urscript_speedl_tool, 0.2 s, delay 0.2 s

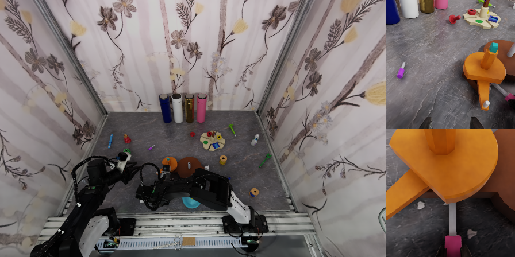R -130 853 346, 6 70 71, 100 0 -9, 12. L -282 754 384, 64 39 67, 74 -8 -66, 34. Camera 877, 0 77 64, 100 0 0

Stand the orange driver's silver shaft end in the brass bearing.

speedl(in_tool([0.005, 0.001, 0.006, 0.00, 0.00, 0.00]), a=5) # right
rq_move(255) # right
speedl(in_tool([0.000, 0.000, 0.000, 0.00, 0.00, 0.00]), a=5) # left
rq_move(169) # left
